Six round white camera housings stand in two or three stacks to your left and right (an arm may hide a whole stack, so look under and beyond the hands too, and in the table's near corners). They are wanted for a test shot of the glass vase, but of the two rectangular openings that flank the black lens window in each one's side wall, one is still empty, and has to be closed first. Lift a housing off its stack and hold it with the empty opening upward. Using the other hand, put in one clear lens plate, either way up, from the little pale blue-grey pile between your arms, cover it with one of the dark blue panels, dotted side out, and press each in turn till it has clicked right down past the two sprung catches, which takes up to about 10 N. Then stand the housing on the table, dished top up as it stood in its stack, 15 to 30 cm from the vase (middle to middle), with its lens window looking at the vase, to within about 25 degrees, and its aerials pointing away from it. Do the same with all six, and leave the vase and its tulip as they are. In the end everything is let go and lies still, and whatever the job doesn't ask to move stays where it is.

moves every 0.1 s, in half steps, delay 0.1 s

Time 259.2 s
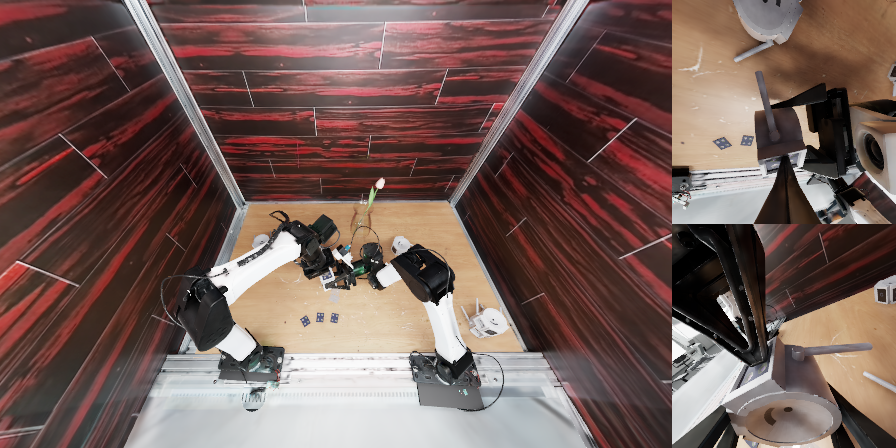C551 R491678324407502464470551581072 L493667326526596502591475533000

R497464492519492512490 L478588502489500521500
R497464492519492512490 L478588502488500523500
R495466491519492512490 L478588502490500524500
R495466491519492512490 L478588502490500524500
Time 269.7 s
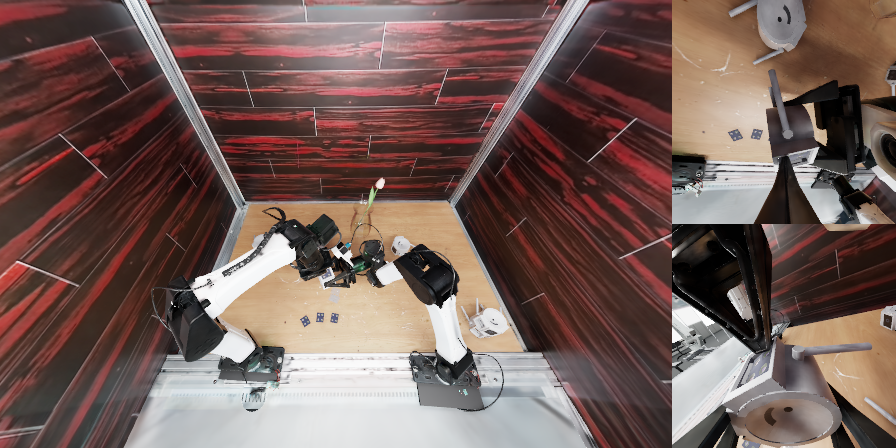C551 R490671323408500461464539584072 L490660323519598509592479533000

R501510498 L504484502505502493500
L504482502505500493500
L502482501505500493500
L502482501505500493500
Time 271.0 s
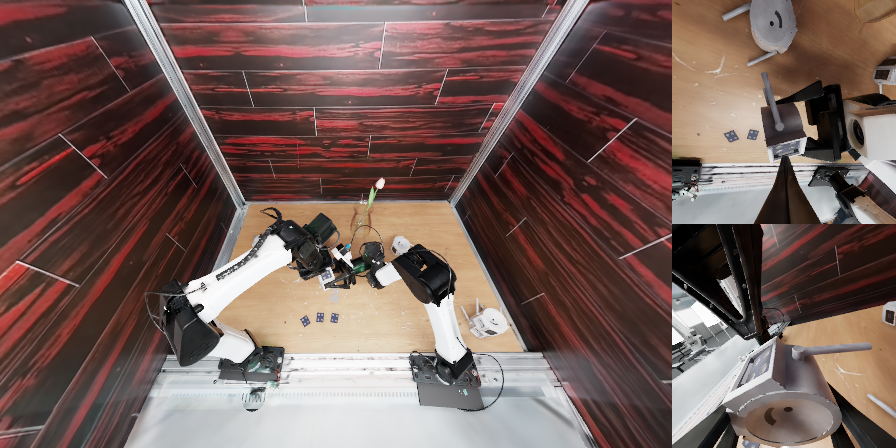C551 R490672323408500461464540584072 L490658323523597511592475532000

L503516497
L505510498
L504502500
L504498500
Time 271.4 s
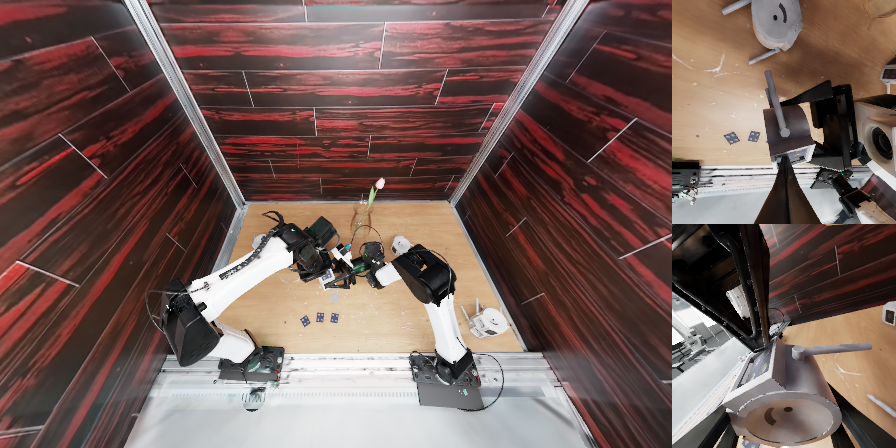C551 R490672323408500461464540584072 L490661322522597511592476532000

L504498500
L503498497
L503498497
hold
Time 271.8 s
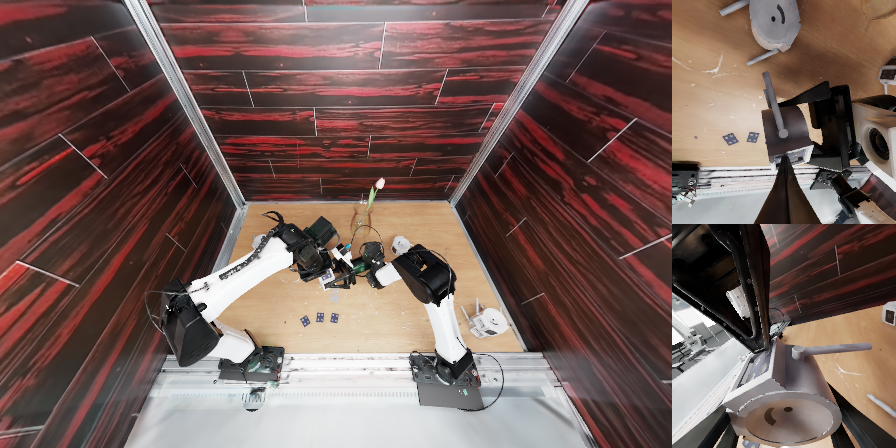C551 R490672323408500461464540584072 L490661322523597511591475531000

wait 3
L500502500
L500506500
L499510502
L499512502
L497516503500498504500
L493520506501496507500
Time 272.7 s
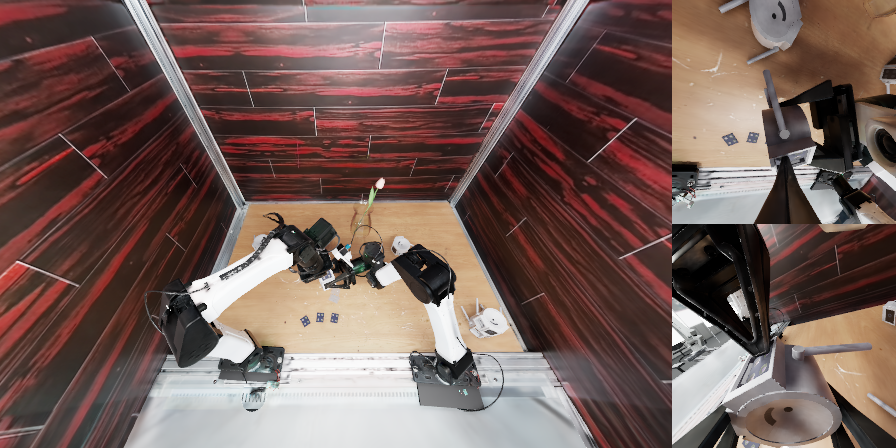C551 R490673323408500461464541584072 L490662322523597511591475532000

L491524505503494510500
R500494500 L489528506502492512500
R500492500 L497522512505494504500
R499488502506500502490 L507516516508496497500
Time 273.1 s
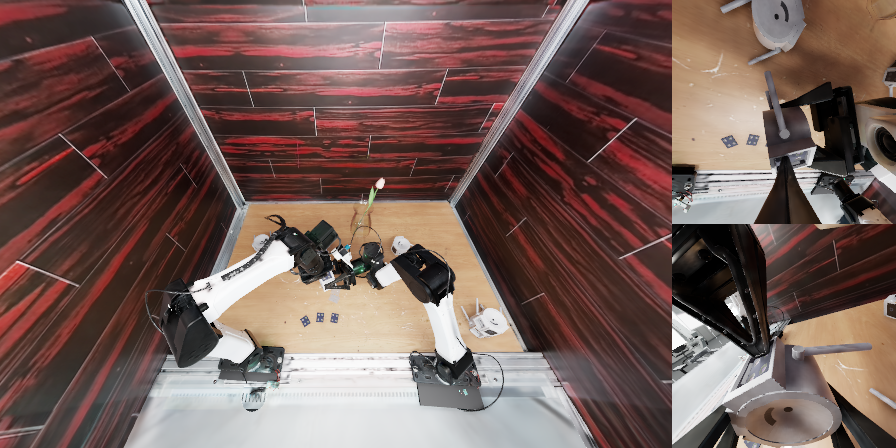C551 R490674323408500461465544583072 L490664322521597513591476533000

R499486502507500503490 L514510519510500491500
R499484502509500504490 L521506522512500487500
R499482502508500506490 L529502525513502484500
R499482502507500505490 L531500525511502483500
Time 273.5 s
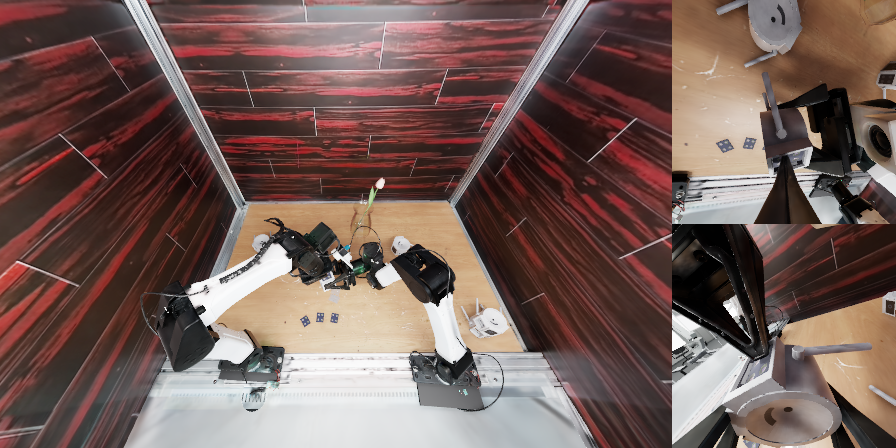C551 R490675323408501461466544583072 L492664323526595517590470532000

R500482500507500505490 L528498522511502485500
R500484500505498504490 L526500521511502485500
R500486500 L525500519511502485500
R500486500 L525500519510504487500
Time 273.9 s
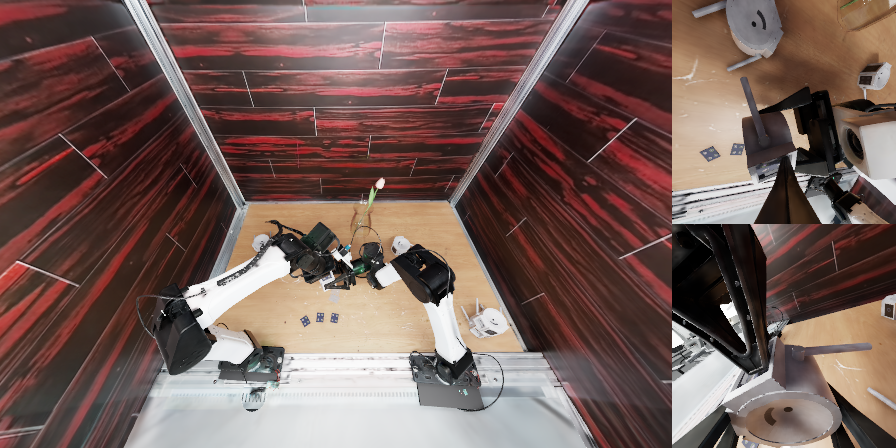C551 R490674323408500461465542584072 L495663325533592521587461530000

R500488500 L519502516506502490500
R500490500 L517504516505502493500
R498492499 L514506512502502494500
R496494498 L514506512
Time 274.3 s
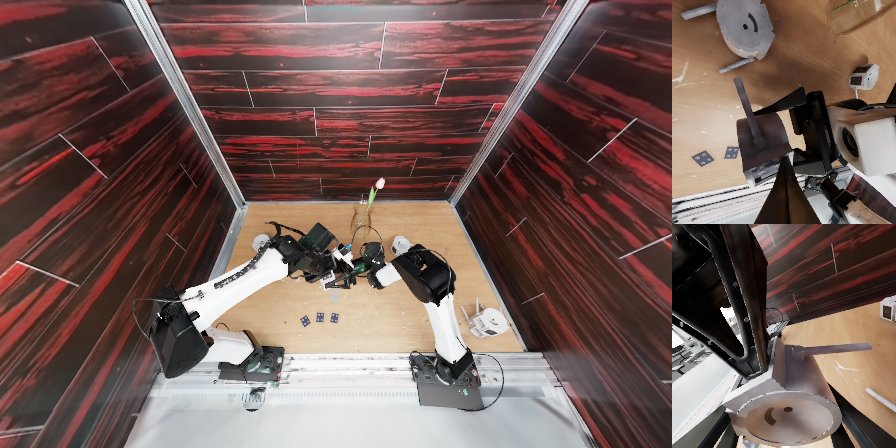C551 R491673323408500462465542584072 L495663326535591523586459529000

R496494498 L514508512
R496494498 L514508512
R496496498 L514508512
R496496498 L514510512
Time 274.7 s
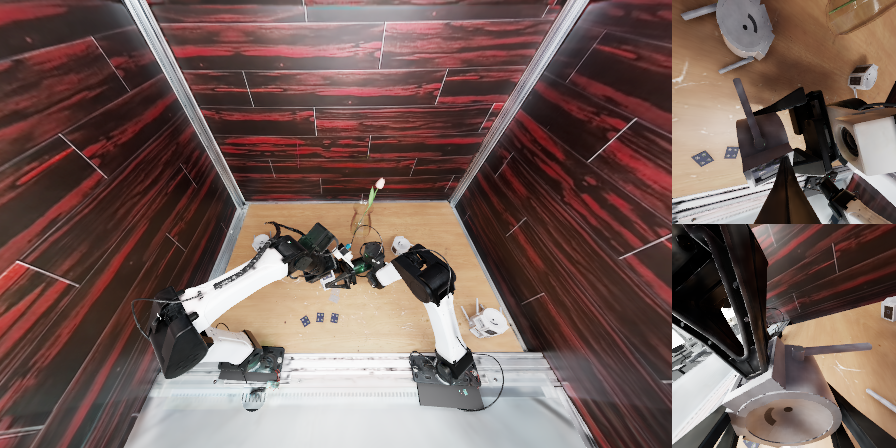C551 R491673323408500461464542583072 L495662326536590524586459529000

R496496498 L514510512
R498498499 L514510512
L514510512
L503520510496500509500
L493528506488498523500
L483536504481496536500
L474544500476494544500
L462552497475492550500
L453560494474490554500
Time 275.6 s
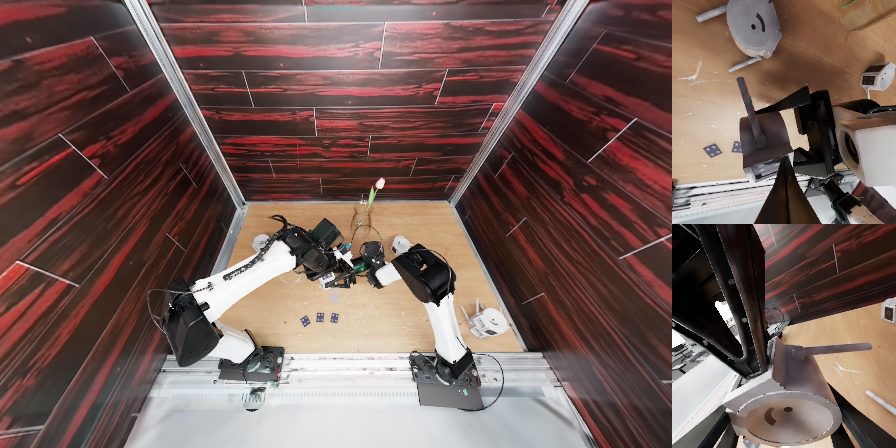C551 R490673323408500461464542583072 L495662326524596517590471532000

L444556488475490557500
L438552481475492557500
R501496498 L430548476474494558500
R504496502 L423546473471494560500
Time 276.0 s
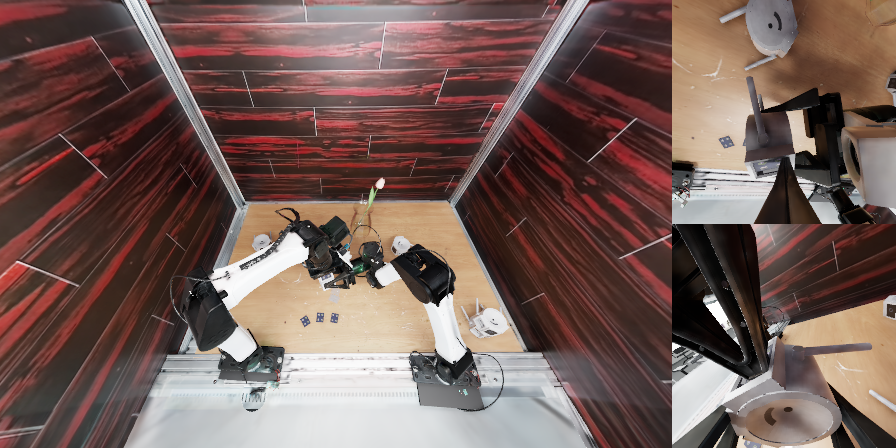C551 R489673323408500460464544583072 L494663325511599511593486535000

R507496505506502502490 L416542472472494564500
R508496507506502502490 L411540470471494566500
R507496505 L411540470475494561500
R507496505 L405538468477494557500
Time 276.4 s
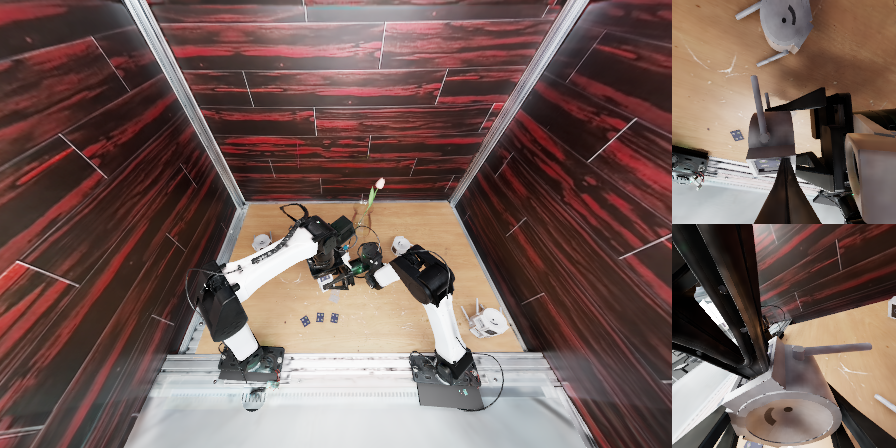C551 R489673322409500460464543583072 L493663324502600506593496536000

R507496505 L401536466477496556500
R507496505 L400532465477496557500
R507496505 L396532464477496557500
R507496505 L395528461477496557500
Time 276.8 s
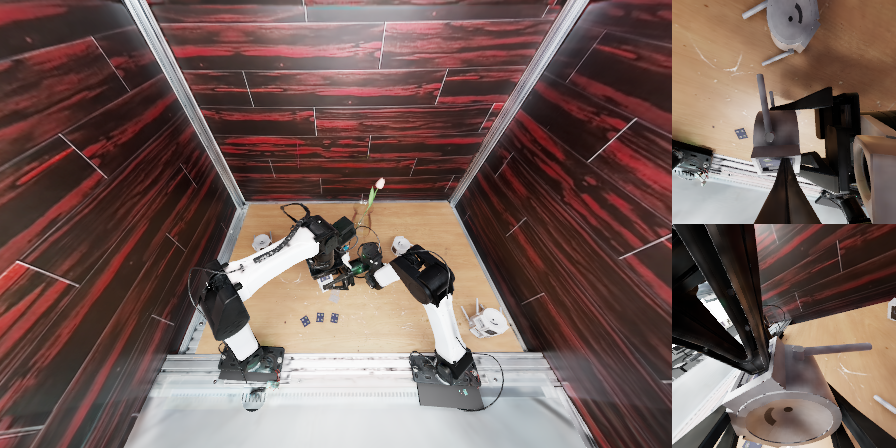C551 R489673322409500460463542583072 L492663323500600505593499537000

R507496505 L395528461477496557500
R507496505 L400526465477496556500
R507496505 L403528467478496554500
R508496506 L407528468479496552500
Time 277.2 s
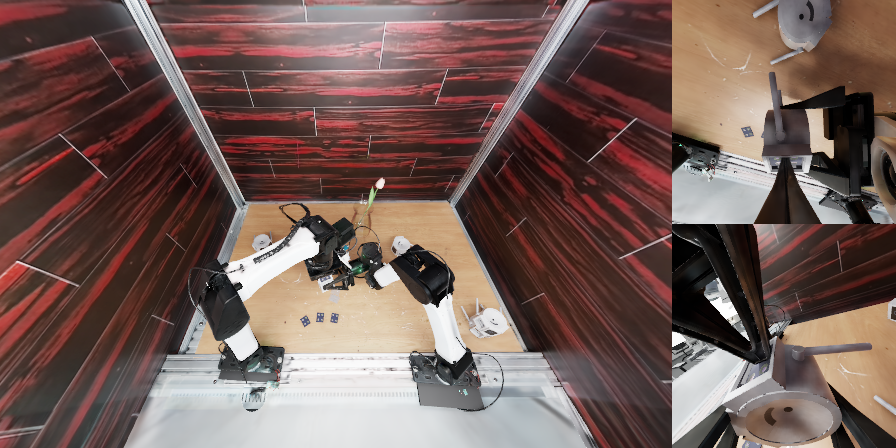C551 R489673322409500460463541583072 L490663322496600503593503537000

R508496506 L410528472480498550500
R508496506 L417526475481498546500
R507498505 L422526479483498543500
R507498505 L426526480483498541500
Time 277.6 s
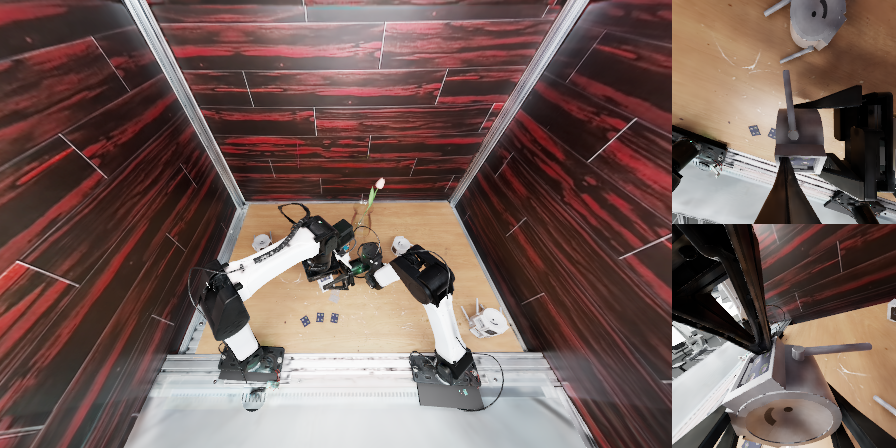C551 R489673322409500460463541583072 L488663321493600501593506537000

R507498505 L428526481483498541500
R507498505 L428526481483498541500
R507498505 L441520485487498531500
R507498505 L455516488493498523500
R507498505 L468510493496498516500
R505498504 L478508495498498510500
L479510494496498509500
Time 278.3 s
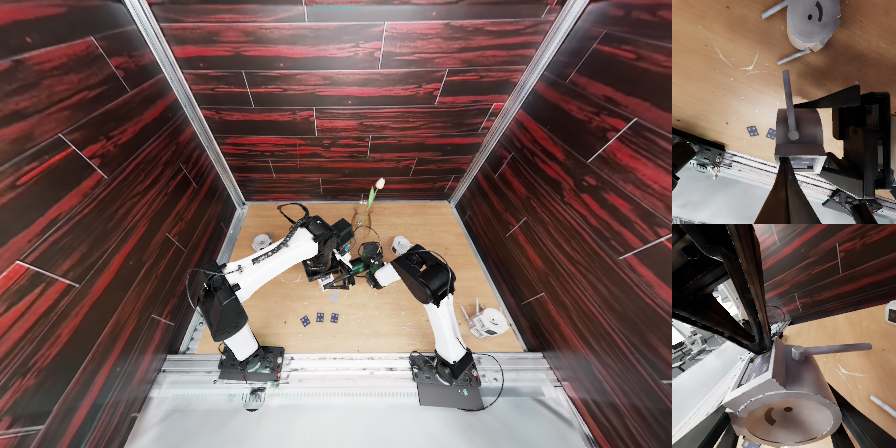C551 R490672323408500460463539584072 L488662321496600504593503537000

R501506498 L483512493496498509500
R497510497495500496490 L486514492495498507500
R498512495493500495490 L492514494496498505500
R495514496492500494490 L495512496497500503500
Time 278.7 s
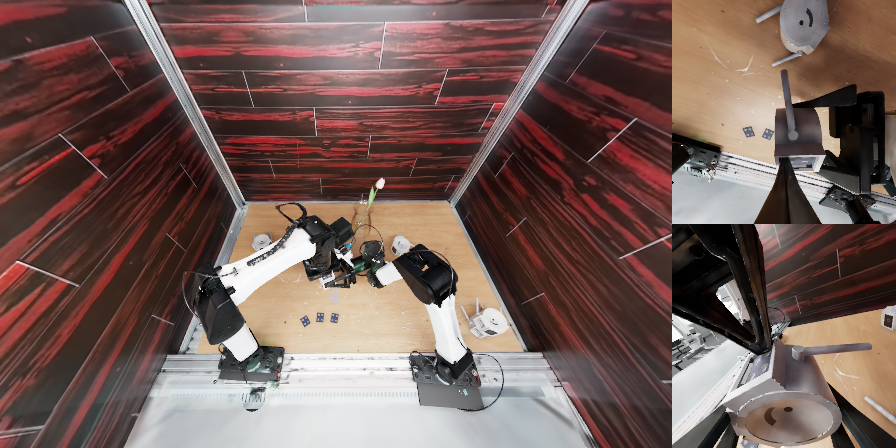C551 R490671323408500460463537585072 L489661322498600506593499537000

R495514496492500494490 L498512499497500501500
R497514497492500494490 L500512500501500492500
R497514497492500494490 L502510501507502483500
R496512498493502497490 L504508502511504474500
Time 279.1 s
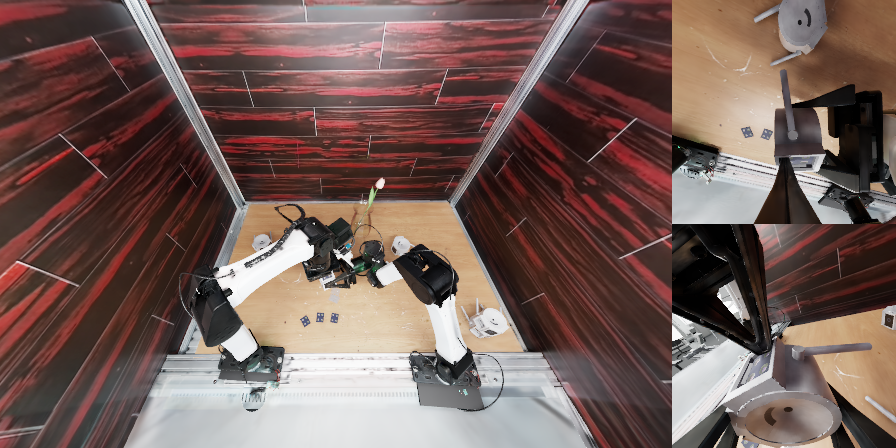C551 R490671323409500460463538585072 L489661321502600509593495537000

R496510500493502497490 L505504504512506470500
R497510503494502498490 L507502505515506469500
R497510503494502498490 L508502507515508469500
R498510504494504498490 L510504508508506480500
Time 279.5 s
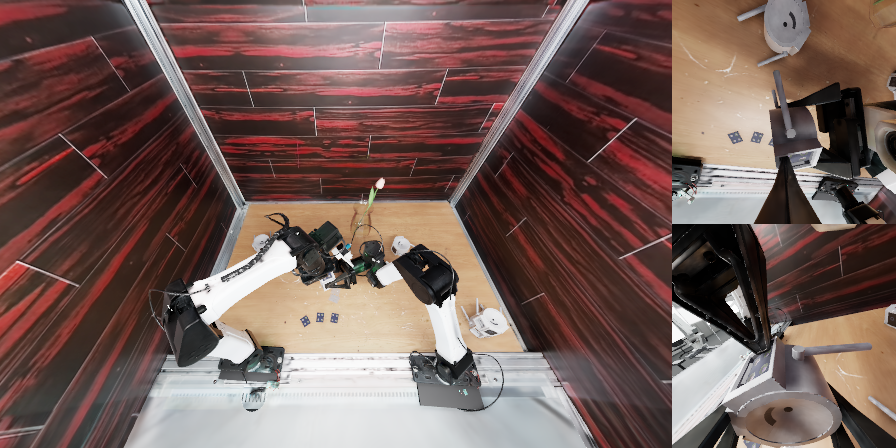C551 R490671322409500459462539584072 L489661321519597517591476534000

R498510504 L510504508503506488500
R498512504 L508506507
R499512502 L504508506
R500514500 L500508504
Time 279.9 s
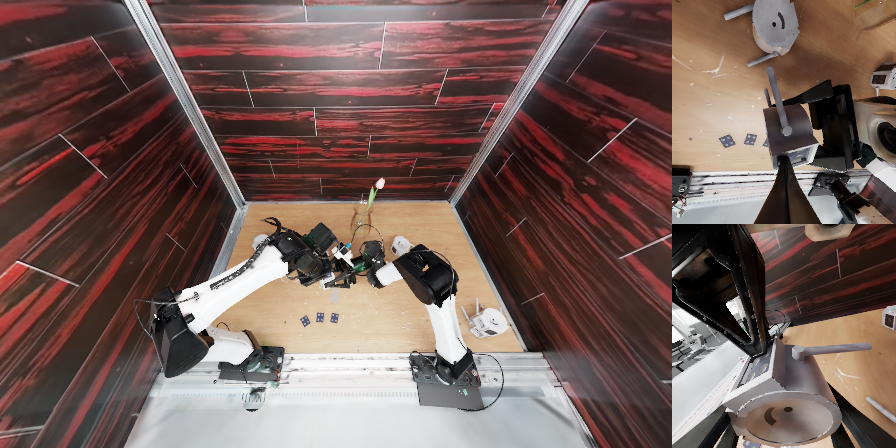C551 R490671323408500461464539585072 L490661321524595519590471533000

R501514498 L500508504
R501514498 L498508504
R501514498 L499506502
R501512498 L499506502
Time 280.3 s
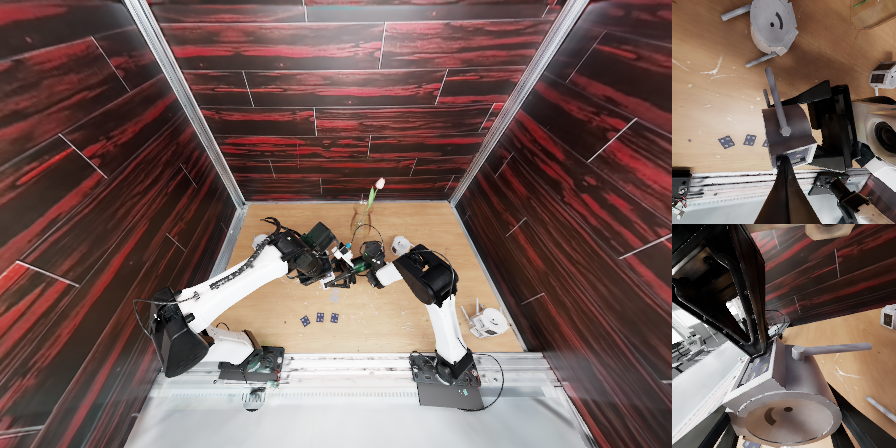C551 R490671323408500461464539585072 L490661322524595518590471532000

R501508498 L500506500
hold
hold
hold
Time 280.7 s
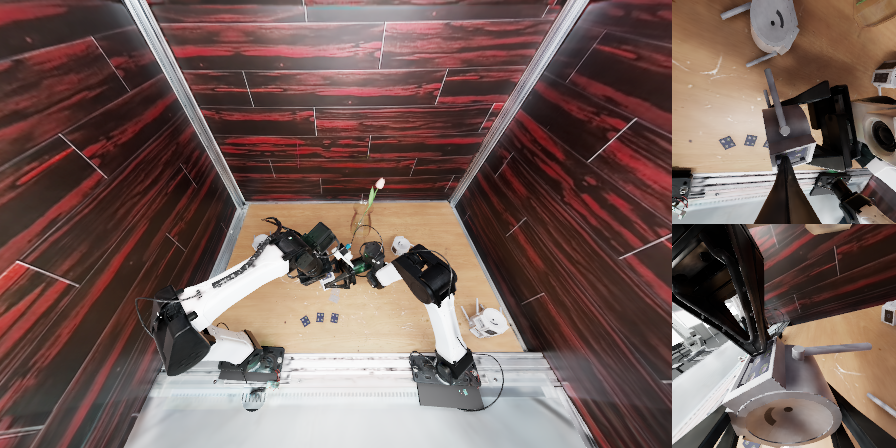C551 R490672323408500461464540584072 L490662322524596517591472532000

hold
L502498505
L506496511
L507494509
L507490509
L504488506
R500496500 L504486506
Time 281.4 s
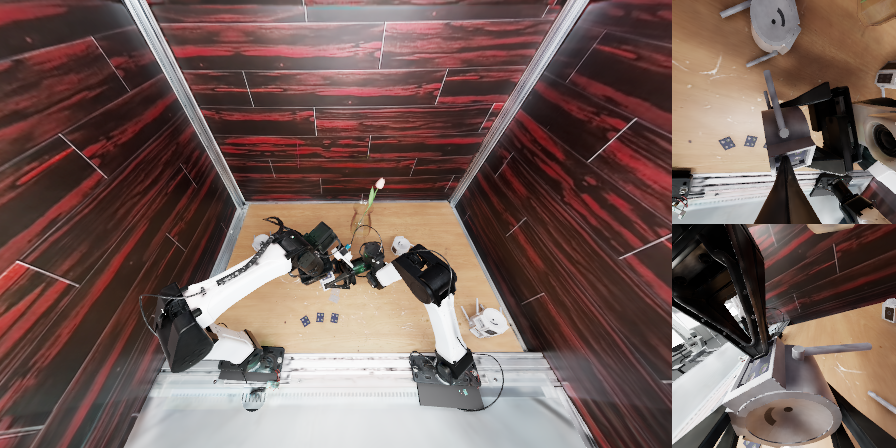C551 R490673323408500461465542584072 L490663322523596516591473532000

R500496500 L504486506
L504488506
L502490505
L501494503
hold
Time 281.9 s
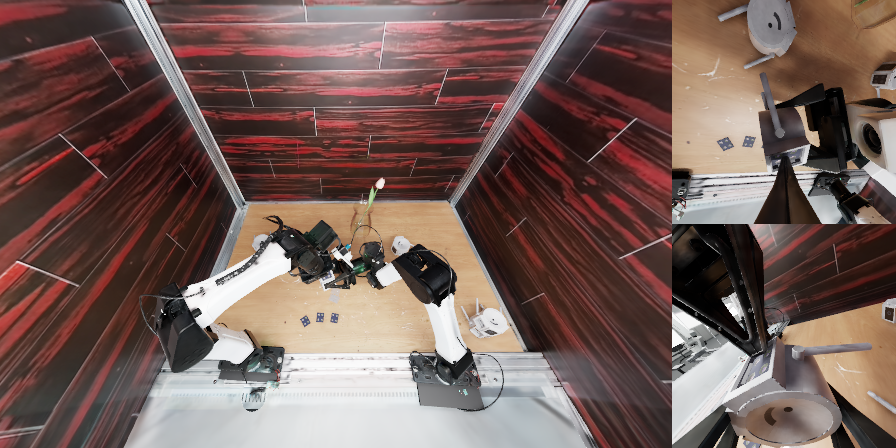C551 R490673323408500461465542584072 L491661323524596517590472532000

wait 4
L500502500
L501504498
L496510498499498502500
L491516496498498506500
L488526497497498507500
L488534497496498509500
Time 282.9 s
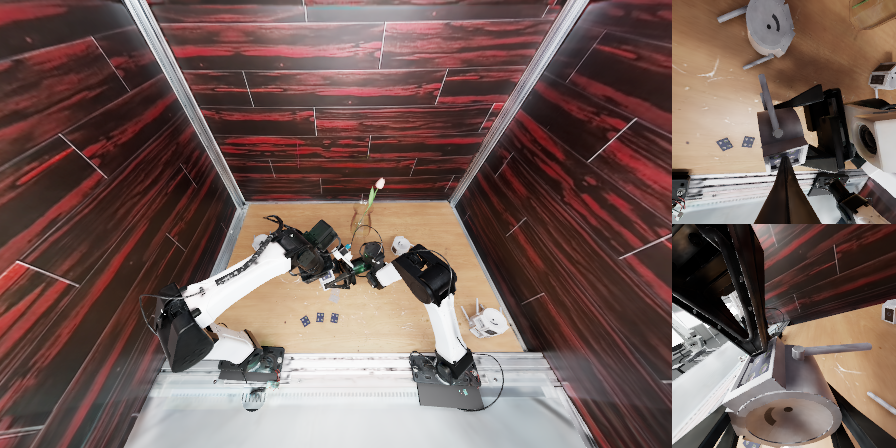C551 R490673323408500461465541584072 L491661323524596518590472532000

L487546499495498513500
L488552504495496513500
L485564505493496517500
R500492500506500502490 L485572505492496519500
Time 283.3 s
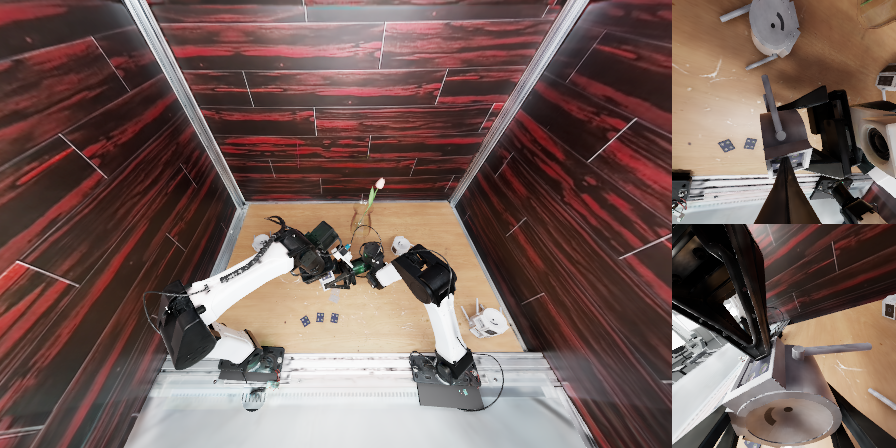C551 R490674323408501462466545582072 L491664324521596517591475533000

R498484499508498506490 L478576500493496517500
R499478497514498508490 L474578496493496512500
R497470497519496512490 L471576492493496512500
R498464495521494513490 L481564494495498507500
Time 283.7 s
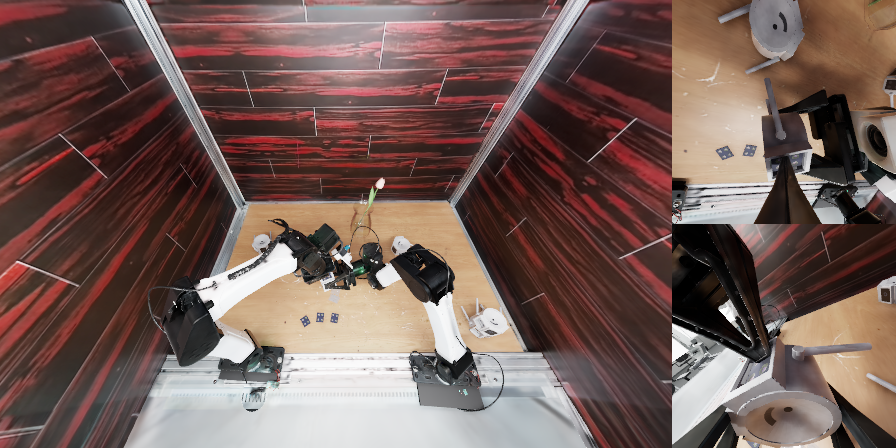C551 R491678324407502464470552580072 L491668325521596519591474533000

R497460492524492514490 L487558495494500504500
R497460492523492514490 L492558494495500502500
R497462492523492514490 L492558494493500501500
R497462490521492513490 L495556496493500501500
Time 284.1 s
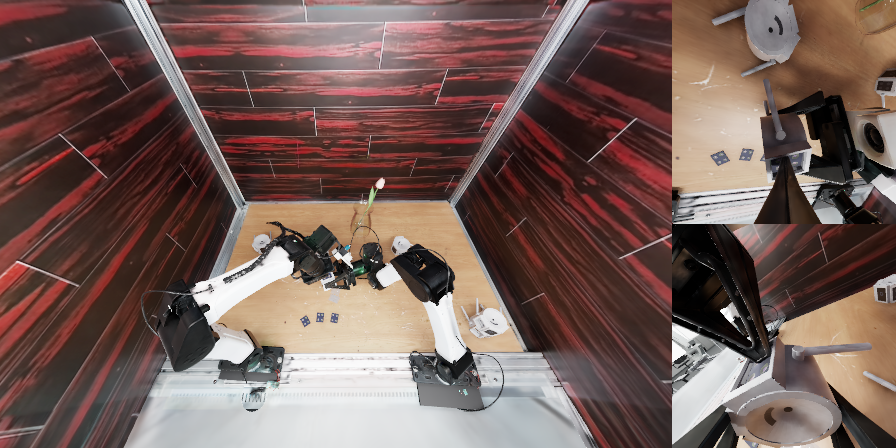C551 R491678324407502464470550581072 L491668326525594521590469532000

R497466490517492511490 L498554499495500502500
R496468490515492511490 L502554501495500502500
R496470490514492508490 L500558500494500504500
R495472487510492506490 L496560498493500506500
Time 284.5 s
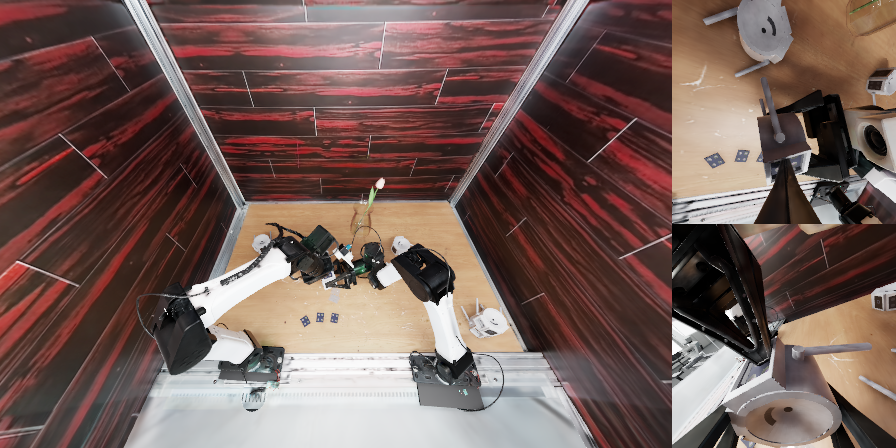C551 R491677325406501465470547583072 L492667326528593523589466531000

R493474486510492506490 L494560498491500507500
R492474484508490506490 L495560496491500507500
R492474484508490506490 L495560496491500507500
R492474484508490506490 L493560497493500508500
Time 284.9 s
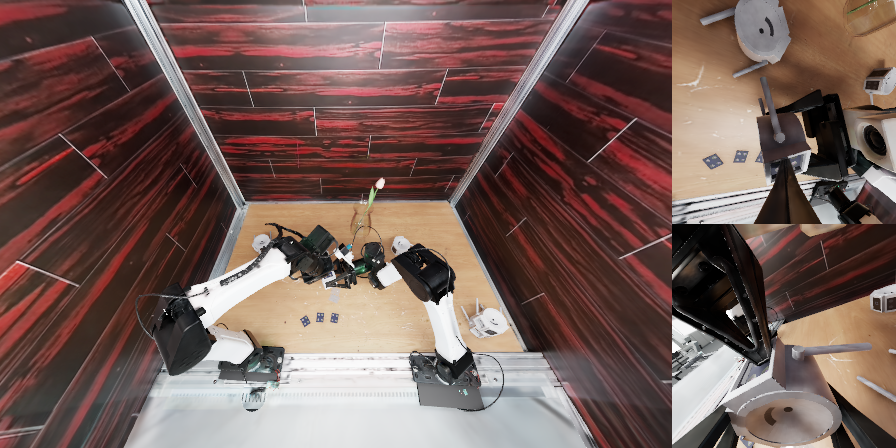C551 R491677325406501465470546583072 L492667326529593523589465531000

R492474484508490506490 L493562495492500510500
R492474484508490506490 L493562495492500510500
R492474484508490506490 L493560497492500510500
R492474484508490506490 L493560495492500510500
R492474484508490506490 L496532490492500510500
R492474484508490506490 L498504484492500510500
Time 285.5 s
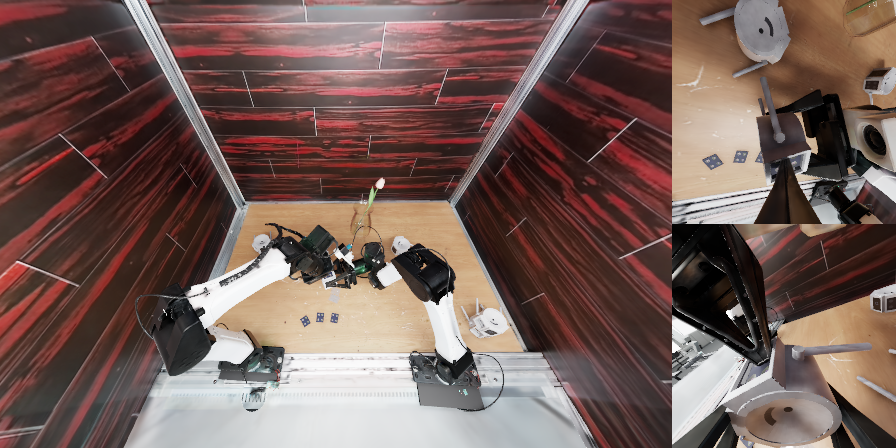C551 R491676325406501465470546584072 L492667326529593523588465530000

R492474484508490506490 L498486480494498510500
R493482484502492501490 L494478478495498513500
R493498486495494496490 L491476479497496514500
R495512491488498493490 L488470482498494514500
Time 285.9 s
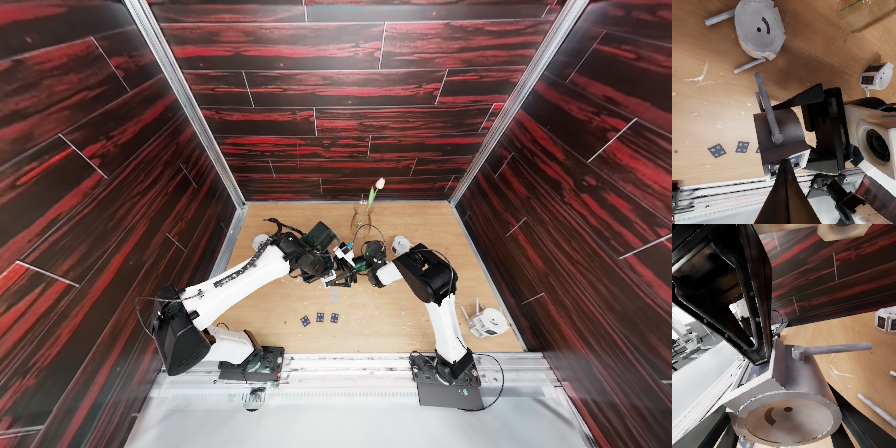C551 R491670323408499460462534586072 L493660323527594520590467529000

R497526501482502491490 L481468494500488511500
R501538507477506486490 L474468506499482508500
R514548519462520478490 L466470521500474506500
R524552525451532471490 L456470529500470506500
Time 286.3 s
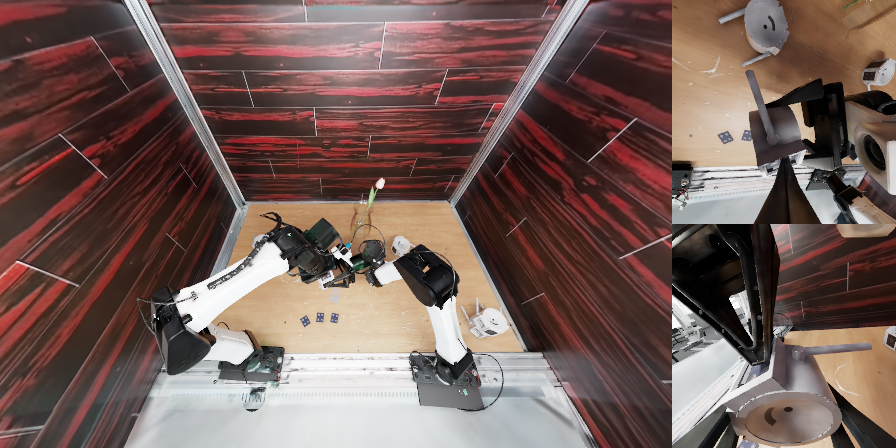C551 R489666321409498458459528587072 L491654322524595519590471533000

R533548531444542468490 L442482537498466506500
R533540541442550468490 L436496534491466505500
R533540552442556468490 L434508534490464504540
R535548557438558466490 L437512533490466504540
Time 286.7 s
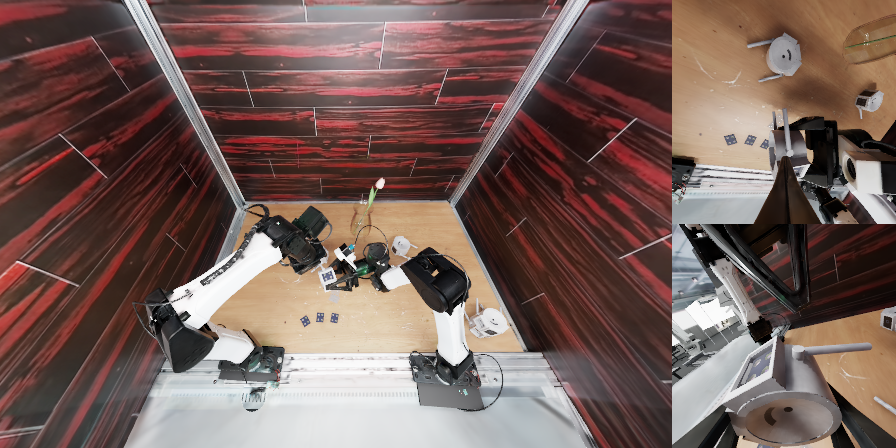C551 R493666320405500469472544586072 L482652329518596522583473549015

R536554556436558465490 L441512532491466501540
R538558555435558465490 L443512533489466500540
R541560553435558465490 L444512536490466498540
R543562552435558465490 L449514535490468498527
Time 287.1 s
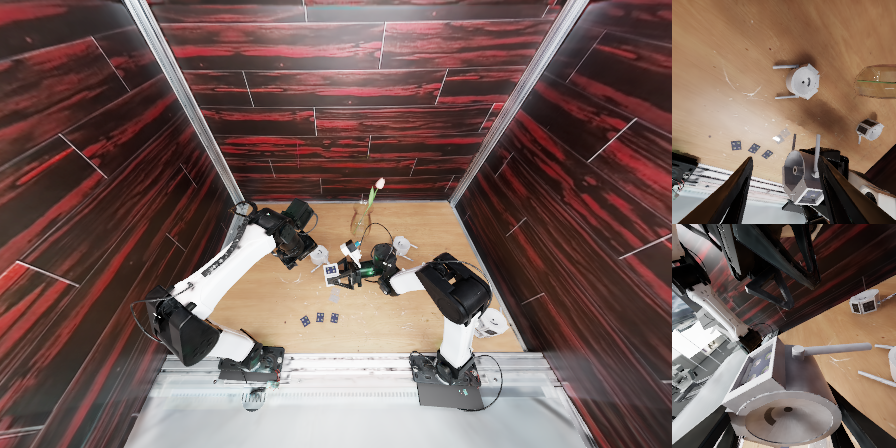C551 R496664324401505488493560579072 L471654336513597521573476564083

R546566551436558465490 L450516533490468498511
R548570548435558465490 L450516533491468496500
R550574546435558465490 L450516533491468496500
R554574543435558465490 L450516533491468496500
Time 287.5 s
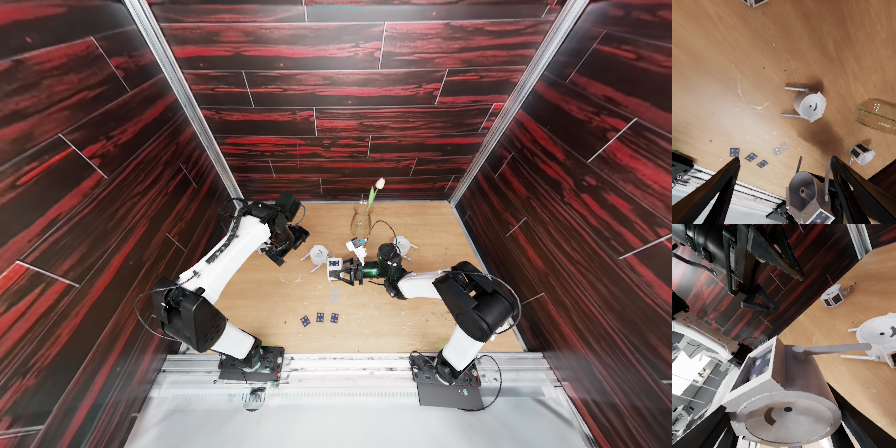C551 R499663328401513507514573566072 L462657343510598519561479577093

R554576542435556465490 L451518534491468496500
R558580539435556465490 L451520534490466498500
R559582535435556465490 L451522534490466498500
R560584533437556464490 L451522534490466498500
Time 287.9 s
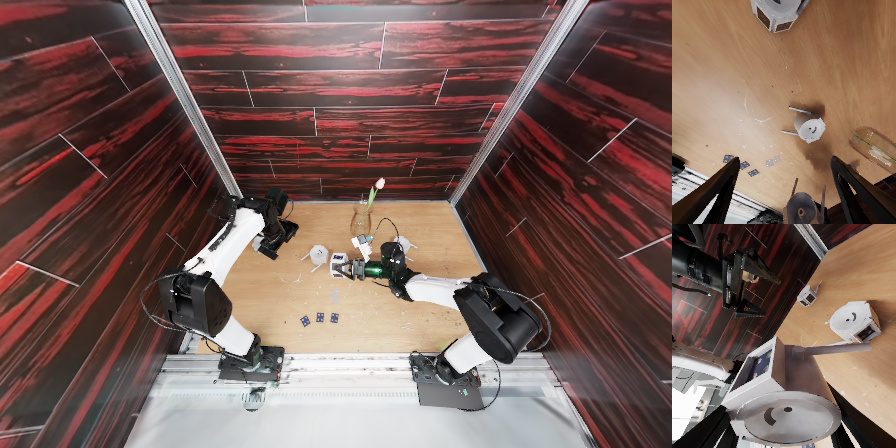C551 R503664331405524522532582547072 L453660350507598516547483586093

R561580531437556464490 L450522533492466499500
R561576531439556464490 L448520533492466499500
R560568533441556465490 L449522531490466498500
R559564531443556466490 L448524533490464498500
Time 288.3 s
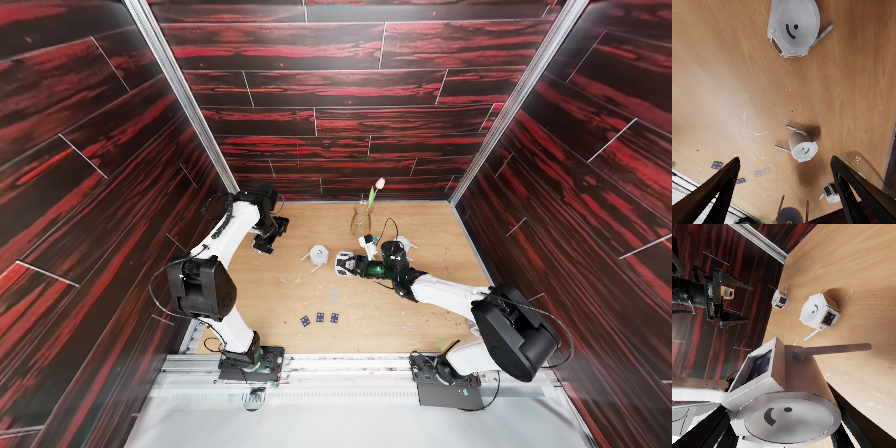C551 R509666335415539534548585521072 L444663357504599514532486594093

R558564526445554467490 L449526531490464498500
R562564523443554466490 L449528529490464498500
R565566520443554466490 L449526529490464498500
R566564518443556464490 L449528529487464499500
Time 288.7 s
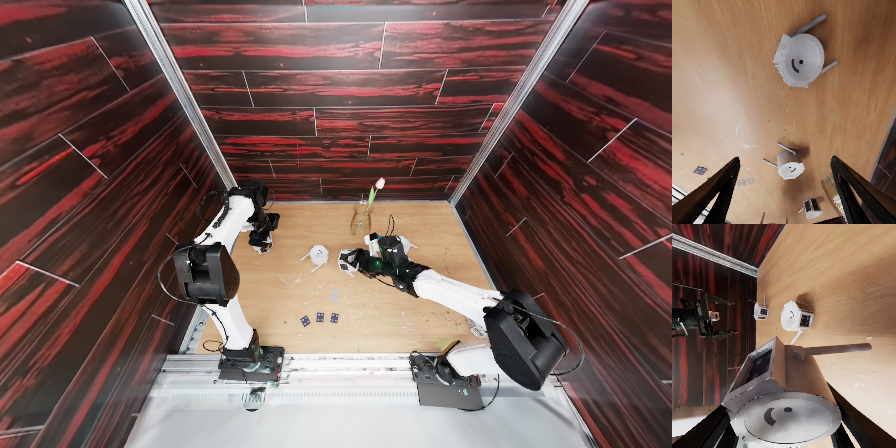C551 R512667338426553541557582495072 L435667363503599511516489598093

R567564515445554465490 L450530527487464499500
R569566511443554464490 L451534525487464499500
R573570511444554462490 L450536521487464499500
R575578507442554461490 L450536521487462501500
